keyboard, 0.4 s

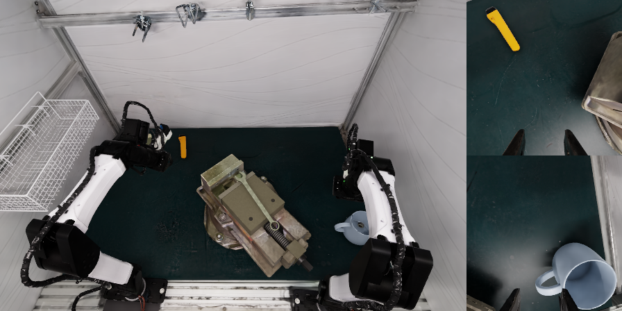R 342 707 388, 15 96 22, 96 -9 -27, 35. L -270 652 514, 23 83 51, 91 0 -41, 36. Camera 870, -3 78 63, 100 4 0

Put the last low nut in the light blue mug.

R> a35 f1 w33 k1 e8 j2
